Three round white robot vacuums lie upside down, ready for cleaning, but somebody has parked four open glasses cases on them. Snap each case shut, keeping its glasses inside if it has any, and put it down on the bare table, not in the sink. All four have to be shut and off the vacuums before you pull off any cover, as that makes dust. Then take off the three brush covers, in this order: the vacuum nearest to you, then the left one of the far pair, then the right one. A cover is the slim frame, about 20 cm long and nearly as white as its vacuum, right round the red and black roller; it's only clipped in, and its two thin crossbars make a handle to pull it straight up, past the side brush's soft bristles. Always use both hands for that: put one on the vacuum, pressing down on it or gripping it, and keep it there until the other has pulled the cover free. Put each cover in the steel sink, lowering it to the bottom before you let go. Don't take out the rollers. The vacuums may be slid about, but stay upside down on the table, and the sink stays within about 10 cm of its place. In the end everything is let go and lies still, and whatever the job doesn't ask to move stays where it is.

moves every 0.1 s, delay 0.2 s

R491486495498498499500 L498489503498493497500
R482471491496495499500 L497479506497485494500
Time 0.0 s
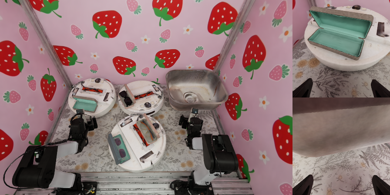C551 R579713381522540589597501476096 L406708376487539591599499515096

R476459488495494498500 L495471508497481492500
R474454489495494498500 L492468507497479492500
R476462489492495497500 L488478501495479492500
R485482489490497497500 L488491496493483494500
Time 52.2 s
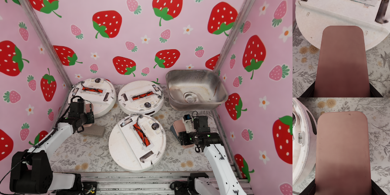C551 R558700339487587547598505520069 L409700374492574566599499513069

R515506498504497501490 L481506489504507500490
R516506499505497501490 L481507490504509499490
R524509498505499502490 L475510483504509499490
R517506500505498501490 L480508488504507499490
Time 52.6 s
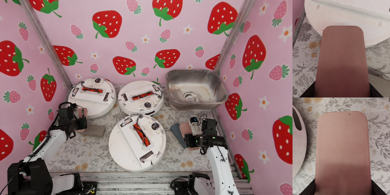C551 R567704336490588546599505514069 L399703367495574567600499509069

R516506502506497501490 L483509489504509499490
R518508503506497500490 L483510489505510499490
R525511501505500501490 L477513485505509499490
R531513500505501500490 L476515484504509500490
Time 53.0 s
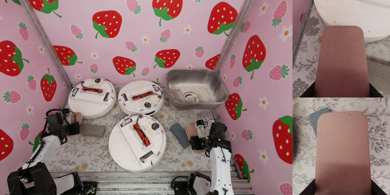C551 R576707334492588547600504508069 L390706360496574567600498507069

R532513501506501499490 L482514488505510500490
R526511503507500499490 L489512494505511500490
R526513504507498499490 L490517494505510499490
R528515505507498499490 L489521493504510499490
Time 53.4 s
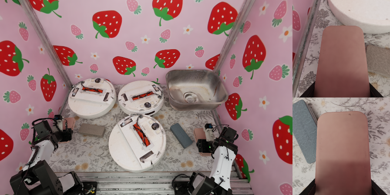C551 R588712331497589546600504499069 L379710353497574568600499506069

R521512505507497499490 L492518495504508498490
R516515506507497499490 L495520497504508498490
R510515507508496498490 L498521500505508499490
R507517507507497500490 L498522500504507498490
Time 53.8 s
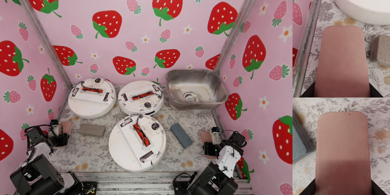C551 R597718329499589546600504495069 L374715349499574568600499502069

R504516507507497500490 L501522501504506498490
R502511509507497499490 L503518505505505498490
R499509509507497499490 L505516506505504498490
R498508508507497500490 L505514505504503498490
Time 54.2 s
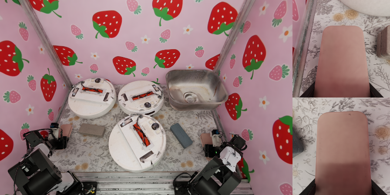C551 R599724329499589546600503496069 L372721348502574568600499499069

R498506508506497500490 L504511505504503498490
R498506507506497501490 L504511505504503498490
R497505507506497501490 L505513504504503497490
R497507506506497501490 L507514502503502496490
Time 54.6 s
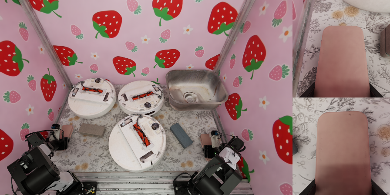C551 R600727329500588547600502496069 L372724348501573568600500498069

R496506506506498501490 L507513502503502496490
R496503506506498501529 L506509503503502497528
R496501505505498501529 L506507503503502497528
R496500504504498502520 L507506502503502496519
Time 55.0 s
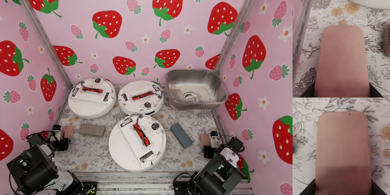C551 R600729330500588548600502497069 L372726348502573568600500497069

R494501503503498503500 L509509500501502495500
R494501502503498503500 L510510498501502494500
R494502502503498502500 L510510498500502494500
R496501501 L509510497500502495500
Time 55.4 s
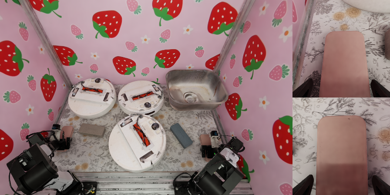C551 R600729331500587550600501497096 L371726350500571571600502497095

R498501500 L505506498500501496500
L502503499
hold
hold
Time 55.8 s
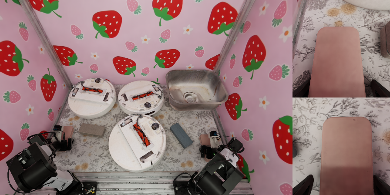C551 R599730331498586552600503499096 L374728349505571570600498495095

hold
R502486499 L498487499
R503473499 L496473499
R499457501500496500500 L502456499499499501492
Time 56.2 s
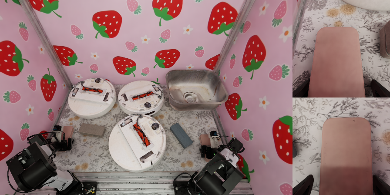C551 R599730331498585552600503499096 L374728349506570571600497495095

R495447504501491500500 L508443499499500501492
R482456502500487502500 L526455494497500500483
R470469500498484504500 L539474487494499497488
R466481498497484504500 L541492484491497495493
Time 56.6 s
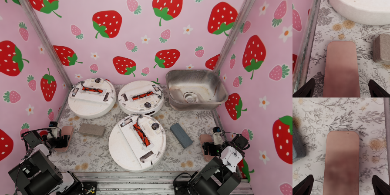C551 R600718333498584554600501503096 L373714350503568574600501495085

R467484499498485503500 L540501481490495495488
R471483501500486502500 L540505480490494495488
R475483503501487501500 L536505481491493496493
R476483504501485501500 L534503482492492498488
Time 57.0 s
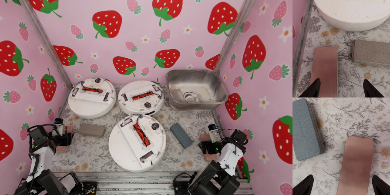C551 R591713333487585551598504518096 L386707348506569572600500491068

R475483504501483501500 L534502483492491498489
R477484504502483501500 L530503483493492499494
R474484504502482501495 L529503482493490499489
R471484504501481502495 L529503482493489500489
